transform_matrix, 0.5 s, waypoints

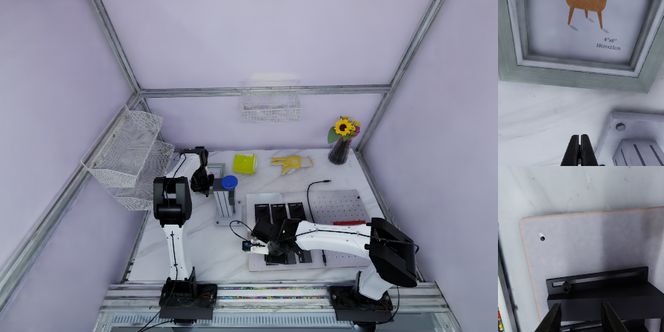R 139 10 64, 10 19 -98, 100 -2 10, 33. L 410 293 66, -5 -4 -100, 14 -99 4, 3. Camera -117 64 879, 65 3 -76, 2 -100 -3
right matrix: -0.001 0.995 0.099 0.139 0.981 -0.018 0.191 0.010 0.192 0.097 -0.977 0.064; gripper: 0.033
left matrix: 0.989 0.139 -0.046 0.410 0.137 -0.990 -0.043 0.293 -0.051 0.036 -0.998 0.066; gripper: 0.003

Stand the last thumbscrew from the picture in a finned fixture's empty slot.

right matrix: 0.128 0.962 0.243 0.148 0.873 -0.225 0.432 0.069 0.470 0.157 -0.869 0.088; gripper: 0.034
left matrix: 0.905 0.394 -0.158 0.329 0.376 -0.917 -0.133 0.310 -0.198 0.061 -0.978 0.083; gripper: 0.000
